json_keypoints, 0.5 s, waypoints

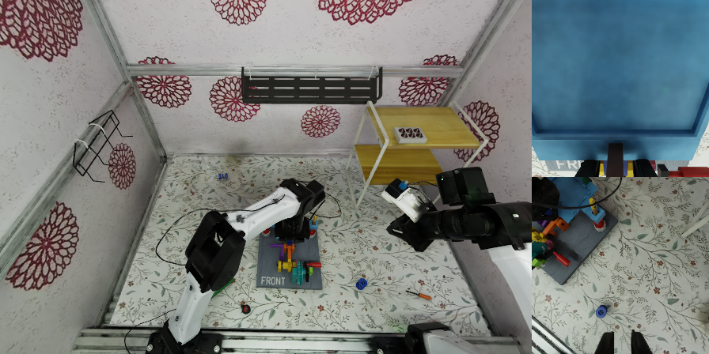R 227 -229 286, 41 32 -86, 62 -78 0, 16. L 283 11 97, -2 0 -100, -3 -100 0, 22. Camera -74 76 833, 65 2 -76, 2 -100 -1
{"right": {"points": [178.6, -268.0, 388.1, 216.4, -215.5, 285.5, 238.5, -243.4, 285.5]}, "left": {"points": [285.8, 10.6, 216.8, 282.4, -10.7, 96.9, 283.5, 31.8, 96.9]}}

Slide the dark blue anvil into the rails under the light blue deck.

{"right": {"points": [178.4, -268.0, 388.1, 216.4, -215.7, 285.5, 238.1, -243.2, 285.5]}, "left": {"points": [284.6, 11.6, 222.4, 281.1, -9.6, 102.5, 282.2, 31.9, 102.3]}}
